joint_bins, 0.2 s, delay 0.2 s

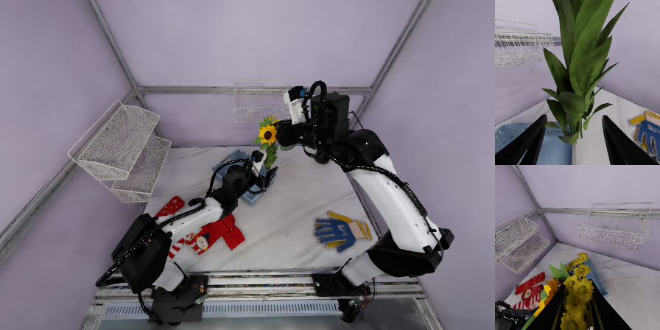R joints 33 95 123 -50 0 11, 378 -44 458, 77 52 -38, 49 -85 -17, 28. L joints -41 91 56 32 5 1, 371 -31 281, 71 -71 -5, -71 -71 0, 70. Camera -55 56 795, 63 -1 -77, -1 -100 1

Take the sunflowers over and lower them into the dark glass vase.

99 130 130 131 112 121 0 130 105 113 122 130 129 248
